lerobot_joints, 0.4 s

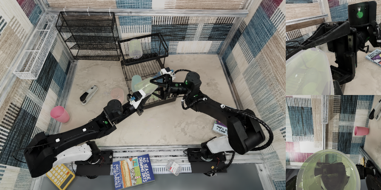R joints 26 80 43 39 -60 90, 270 -17 283, 9 100 2, 3 2 -100, 91. L joints -53 59 30 30 0 11, 223 5 278, 59 -81 0, -79 -58 -18, 6. Camera -156 28 920, 51 0 -86, -2 -100 -2
{"right_j1.pos": 26.1, "right_j2.pos": 80.1, "right_j3.pos": 43.1, "right_j4.pos": 39.4, "right_j5.pos": -59.6, "right_j6.pos": 89.6, "right_grip.pos": 97, "left_j1.pos": -53.1, "left_j2.pos": 59.4, "left_j3.pos": 30.4, "left_j4.pos": 30.2, "left_j5.pos": 0.3, "left_j6.pos": 11.2, "left_grip.pos": 6}

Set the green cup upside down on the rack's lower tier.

{"right_j1.pos": 28.0, "right_j2.pos": 82.3, "right_j3.pos": 46.0, "right_j4.pos": 38.2, "right_j5.pos": -55.2, "right_j6.pos": 88.5, "right_grip.pos": 93, "left_j1.pos": -53.1, "left_j2.pos": 59.4, "left_j3.pos": 30.4, "left_j4.pos": 29.9, "left_j5.pos": 0.2, "left_j6.pos": 11.2, "left_grip.pos": 0}
